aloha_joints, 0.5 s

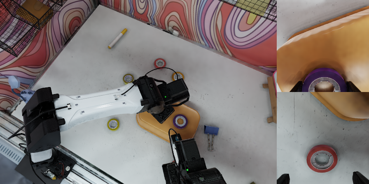R joints 41 83 50 -50 0 -1, 193 -139 53, 9 7 -99, 65 -76 1, 81. L joints -42 117 96 -55 -5 -21, 346 19 84, 24 -9 -97, -33 -94 0, 53. Camera 142 -12 742, 32 18 -93, 47 -88 -1
[-0.727, 2.044, 1.672, -0.954, -0.094, -0.363, 0.58, 0.712, 1.454, 0.864, -0.873, 0.002, -0.016, 0.88]

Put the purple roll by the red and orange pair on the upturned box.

[-0.727, 2.050, 1.651, -0.919, -0.095, -0.363, 0.49, 0.712, 1.454, 0.864, -0.873, 0.002, -0.016, 0.89]
